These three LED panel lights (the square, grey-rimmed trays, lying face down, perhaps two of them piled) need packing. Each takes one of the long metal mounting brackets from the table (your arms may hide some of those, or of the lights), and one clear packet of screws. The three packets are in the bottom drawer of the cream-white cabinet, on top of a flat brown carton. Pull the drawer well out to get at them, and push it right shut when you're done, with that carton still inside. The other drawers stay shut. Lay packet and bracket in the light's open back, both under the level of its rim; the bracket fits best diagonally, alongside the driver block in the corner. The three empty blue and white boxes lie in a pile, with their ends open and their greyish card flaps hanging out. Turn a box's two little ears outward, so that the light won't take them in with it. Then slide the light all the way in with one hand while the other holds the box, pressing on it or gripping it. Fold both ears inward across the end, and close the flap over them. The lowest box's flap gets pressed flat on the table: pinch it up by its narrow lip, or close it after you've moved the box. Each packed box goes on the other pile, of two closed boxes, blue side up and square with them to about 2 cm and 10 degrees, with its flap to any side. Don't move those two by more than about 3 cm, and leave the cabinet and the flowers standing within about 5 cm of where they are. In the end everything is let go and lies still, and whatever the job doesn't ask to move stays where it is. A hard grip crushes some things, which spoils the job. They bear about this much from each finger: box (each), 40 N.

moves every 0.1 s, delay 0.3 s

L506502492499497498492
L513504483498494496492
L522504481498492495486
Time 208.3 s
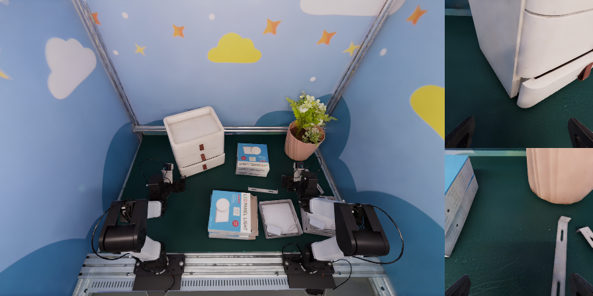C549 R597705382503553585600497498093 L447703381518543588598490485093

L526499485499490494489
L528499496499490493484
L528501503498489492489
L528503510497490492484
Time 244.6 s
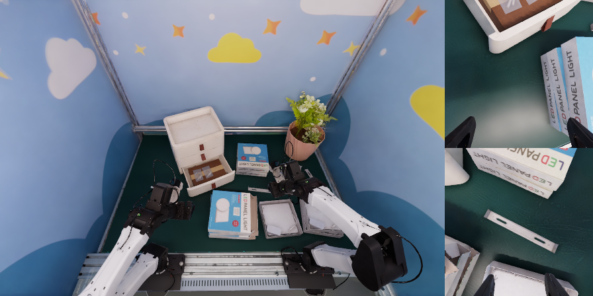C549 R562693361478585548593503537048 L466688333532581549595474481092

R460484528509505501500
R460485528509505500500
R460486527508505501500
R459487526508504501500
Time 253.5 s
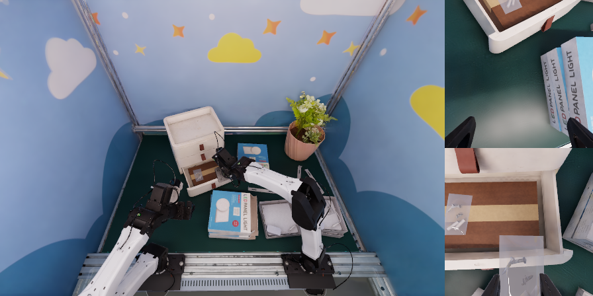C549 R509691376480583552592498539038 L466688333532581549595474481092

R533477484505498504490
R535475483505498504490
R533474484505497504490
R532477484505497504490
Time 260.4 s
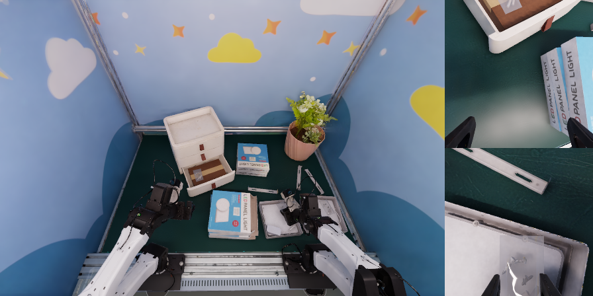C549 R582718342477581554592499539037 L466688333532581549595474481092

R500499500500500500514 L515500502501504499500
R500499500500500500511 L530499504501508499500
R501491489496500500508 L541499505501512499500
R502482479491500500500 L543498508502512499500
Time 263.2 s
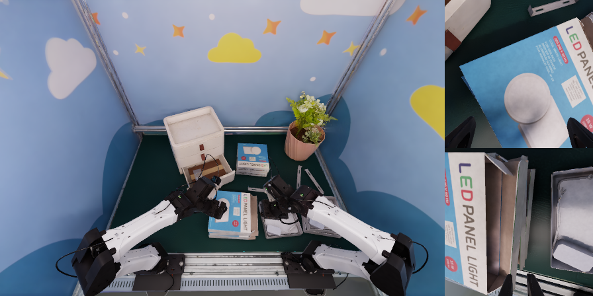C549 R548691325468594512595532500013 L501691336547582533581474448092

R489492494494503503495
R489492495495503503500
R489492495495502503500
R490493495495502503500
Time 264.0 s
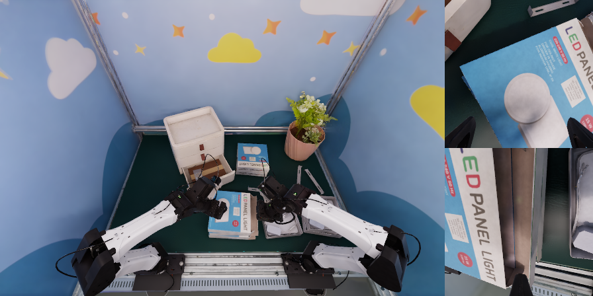C549 R543691322466594504593535491000 L501690336547582533581474448092

R497492500
R497492500
R498493500
R499496499
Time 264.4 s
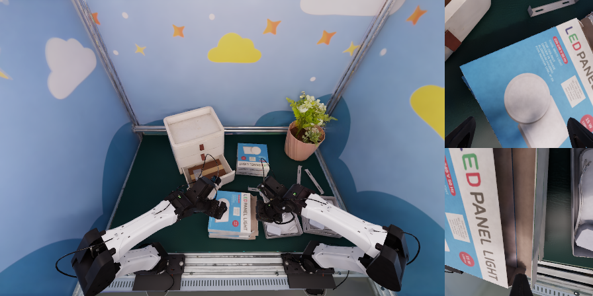C549 R542691322465593504593535491000 L501690336547582533581474448092

R501499498
R502501498
R502501499
hold
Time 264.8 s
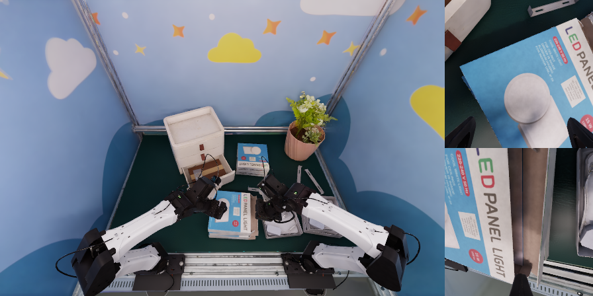C549 R541689322463593504592537491000 L501690336547582533581474448092

hold
hold
hold
R491512500501500501500 L501507499
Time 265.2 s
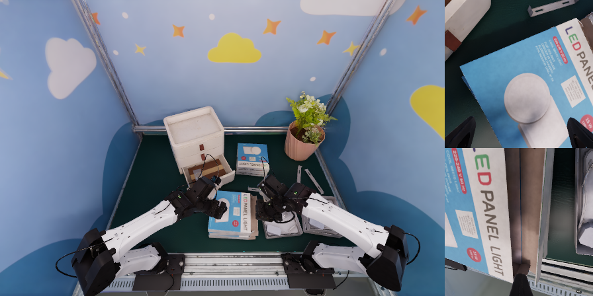C549 R541689321464593503593537491000 L501690336547582533581474448092

R483523499503499503500 L501514498501500500500
R483535495502500502500 L501521497
R488543493500501500500 L498528495
R493529489500503499500 L496525497499498502500
R496515486501503499500 L496520499
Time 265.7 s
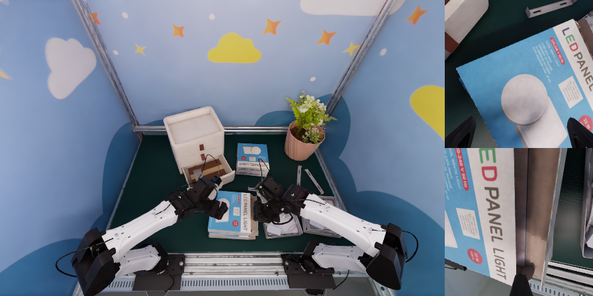C549 R538694319462593502592538494000 L503692335549581533580474447092

R499504485502503500500 L493518499499498503500
R503502485503503501500 L489522495497499506500
R509503485502503500500 L484526492496499509500
R512504485502503499500 L481529490494499511500
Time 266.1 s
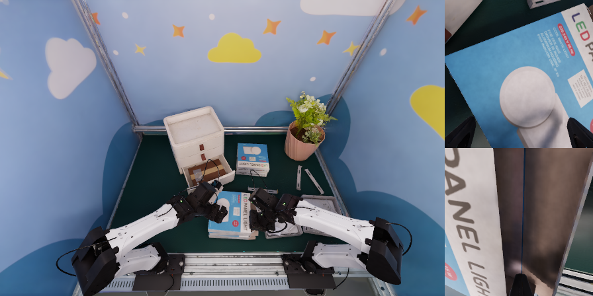C549 R536700314464593500593536494000 L502696334548581533581474447092

R511506491501503498500 L477533487493499513500
R510507495501503497500 L473537485491499515500
R508508511500503497500 L469542482490499518500
R506508525501502497500 L464548478488499520500
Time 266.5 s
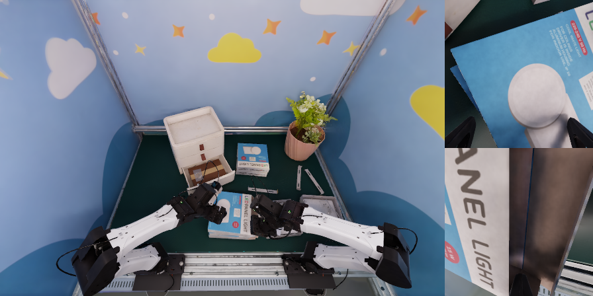C549 R536699309461592501592539494000 L501698334547582533581474448092

R506508536501500497500 L464547479489499520500
R502503541503496499500 L465546479489499520500
R499498541503494502500 L465546479489499520500
R499497540503494502500 L465545479489499520500
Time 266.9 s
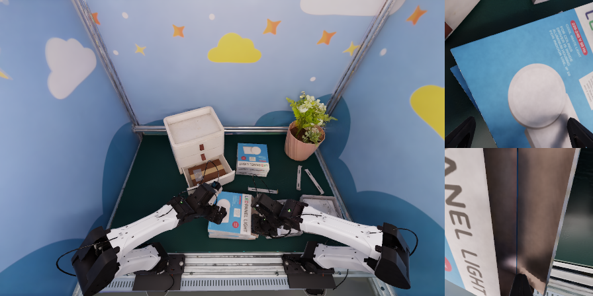C549 R539702315465594502593535489000 L501698334547582533581474448092

R499499540502496502500 L465545479489499520500
R499499539502497502500 L465545479489499520500
R500500538502497502500 L465545479489499520500
R500499535502497502500 L465545479489499520500
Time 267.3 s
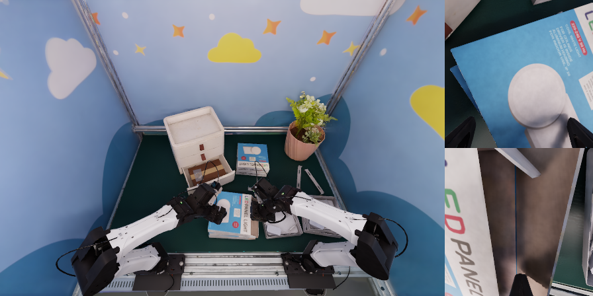C549 R539701328465594502593535490000 L501698334547582533581474448092

R500499527501497501500 L465545479489499520500
R500499522501497501500 L465545479489499520500
R500500518 L465545479489499520500
R500499516 L465545479489499520500
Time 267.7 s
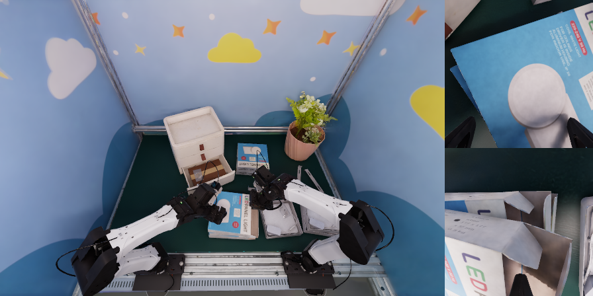C549 R539701340465594502593535490000 L501698334547582533581474448092

R501499514 L465545479489499520500
R501499513 L465546479489499520500
R501499513 L465546479489499520500
R502500512 L465545479489499520500
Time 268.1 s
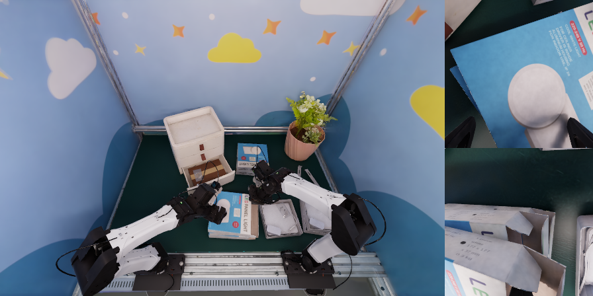C549 R539702344465594501593535491000 L501698334547582533581474448092

R504500510 L465545479488499520500
R506500509 L465545479488499520500
R506500507 L465545479489499520500
R505500507 L465544479489499519500
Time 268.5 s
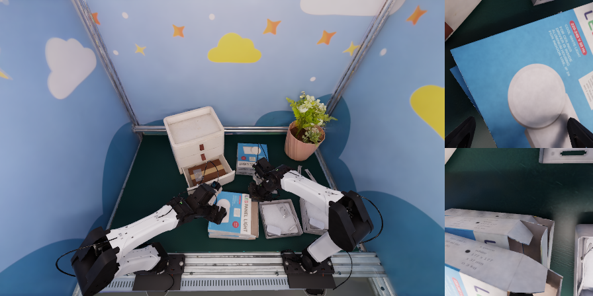C549 R540701347464593501593536491000 L501698334547581534581474448092

R504500506 L465544479489499519500
R503500506 L465545479488499520500
R502501505 L465546479488499520500
R502501505 L465545479488499520500
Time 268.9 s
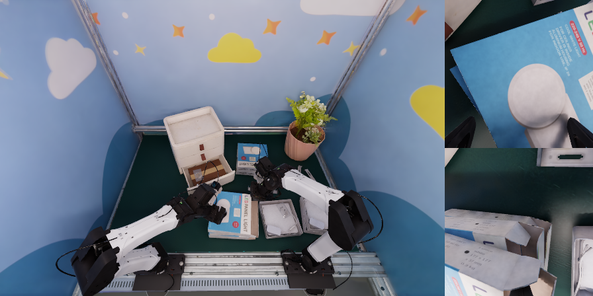C549 R540701347464593501593536492000 L501698334547581534581474448092

R502501504 L465544479489499519500
R501500504 L465544479489499519500
R500500503 L465544479489499520500
R499500502 L465546479488499520500
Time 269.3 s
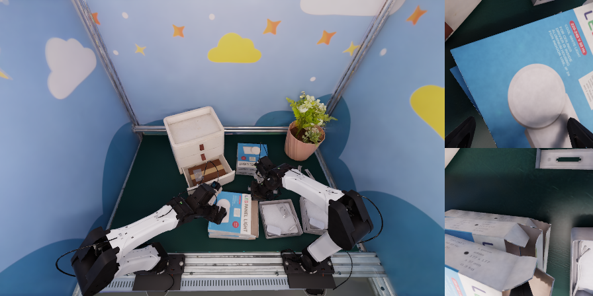C549 R541701348464593501593536492000 L501698334547581534581474448092

L465546479488499520500
L465545479489499520500
L465544479489499520500
L465544479489499520500
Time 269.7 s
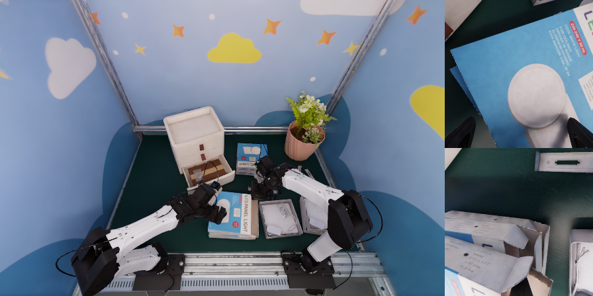C549 R541701349464593502593536492000 L501698334547581534581474448092

L465544479489499520500
L465544479489499520500
L465545479489499520500
L465545479488499520500
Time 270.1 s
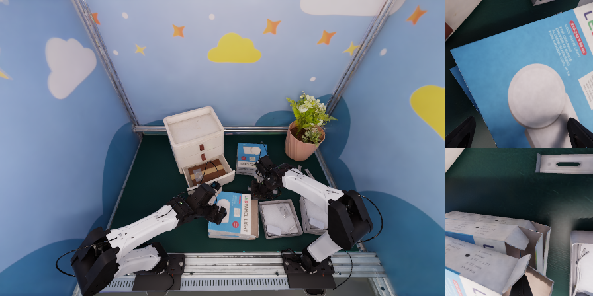C549 R541701349463593502593537492000 L501698334547581534581474448092

L465545479488499520500
R505487494498501499500 L465544479489499520500
R510474489497501498500 L465544479489499519500
R515465491497501498506 L465544479489499519500
R520462493498501498506 L465545479488499520500
R531468496498502496507 L465545479488499520500
R538476498497501494506 L465545479488499520500
R543482500496502492507 L465544479489499520500
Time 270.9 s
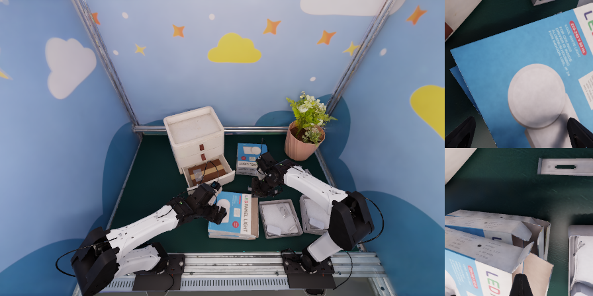C549 R543692351464593503593536491002 L501698334547581534581474448092

R545485502497501492506 L465544479489499520500
R545489503496501491507 L465544479489499520500
R545494503495501491505 L465544479489499520500
R545499504495502491507 L465544479489499520500
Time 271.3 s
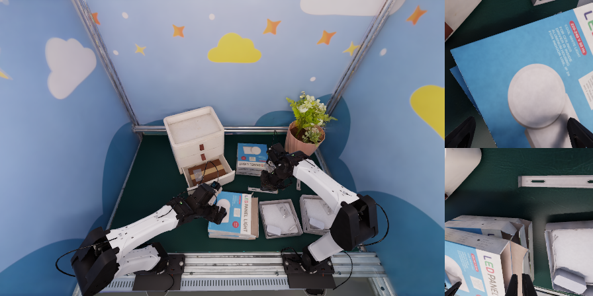C549 R556685355468595506594532486009 L501698334547581534581474448092

R545500504495502491505 L465544479489499520500
R545501503495502491507 L465544479489499520500
R544501504495502491505 L465544479488499520500
R544504503494502491506 L465545479488499520500
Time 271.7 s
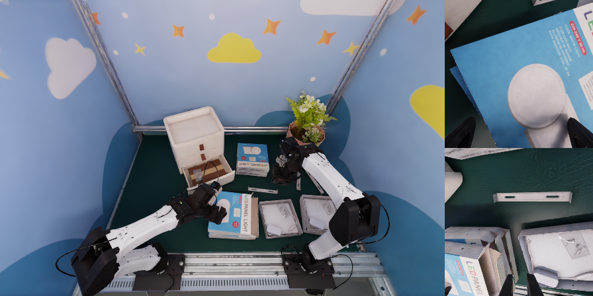C549 R568683360475597507595526482016 L501698334547581534581474448092

R544507503494502491500 L465545479489499520500
R542512502494502491506 L465544479489499520500
R541516502494502492505 L465544479489499519500
R538521504495501492506 L465544479489499520500
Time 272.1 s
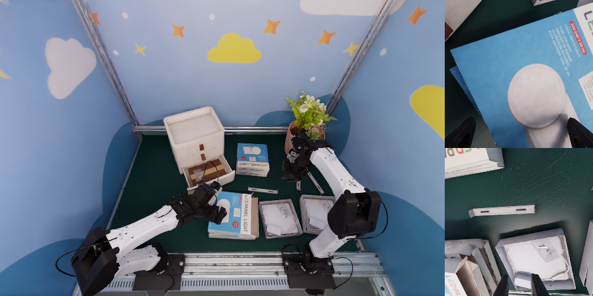C549 R584684366484599506595517475025 L501698334547581534581474448092

R536525508497501493500 L465544479489499520500
R523518506499500495500 L465545479488499520500
R521523504499500495500 L465545479488499520500
R521530501498500495500 L465545479488499520500
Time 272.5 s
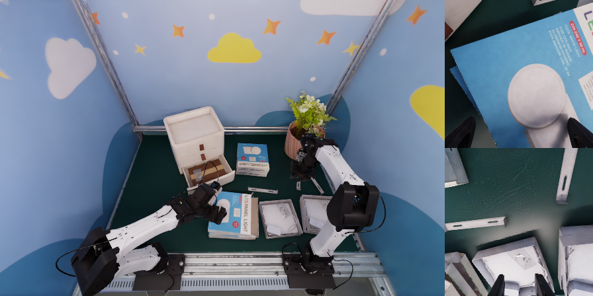C549 R595690369491600503595509471031 L501698334547581534581474448092

R516528497496500497500 L465544479489499520500
R517530497495501497505 L465544479489499520500
R514527497496501497505 L465544479489499520500
R514528495496501497500 L465544479489499520500
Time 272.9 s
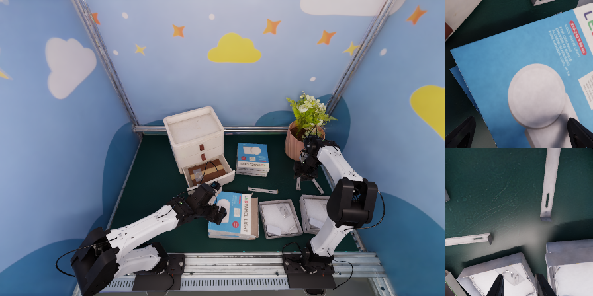C549 R601696371495600504595506471031 L501698334547581534581474448092

R510522493496501498500 L465544479489499520500
R509519494496500498500 L465544479489499520500
R508517495497500498500 L465544479488499520500
R508518493496500499500 L465544479488499520500
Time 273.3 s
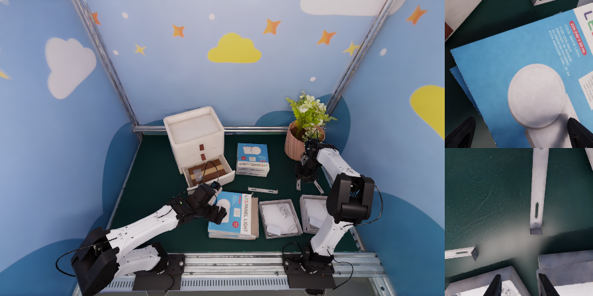C549 R605703372497600503595504469035 L501698334547581534581474448092

R507518491495501499500 L465544479489499520500
R506517491495501499500 L465544479489499520500
R505516491496501499500 L465544479489499520500
R505516491496500499500 L465544479489499520500
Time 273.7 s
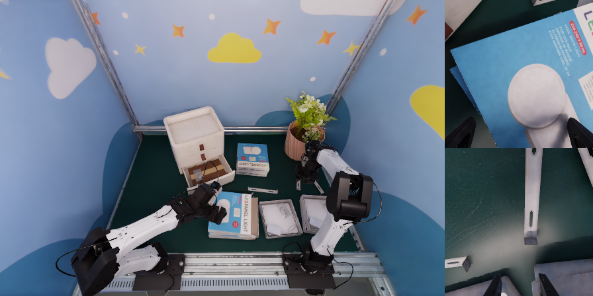C549 R607706374499600504595502469035 L501698334547581534581474448092

R506515491496500499500 L465544479489499520500
R505513491495500499500 L465544479489499520500
R503511489495500500500 L465545479488499520500
R501509489495500500500 L465545479488499520500
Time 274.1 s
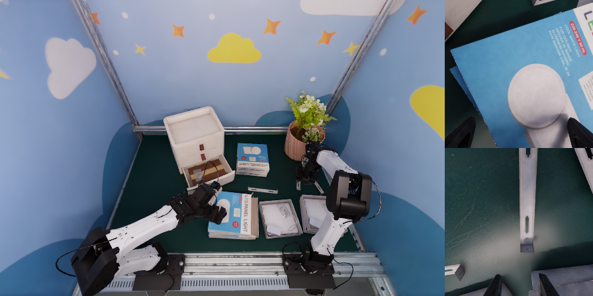C549 R608708374500600504595502469035 L501698334547581534581474448092

R500507489496500500500 L465544479489499520500
R500507488496500500500 L465544479489499520500
R500507488495500500500 L465544479489499520500
R500505490496500500500 L465544479489499520500
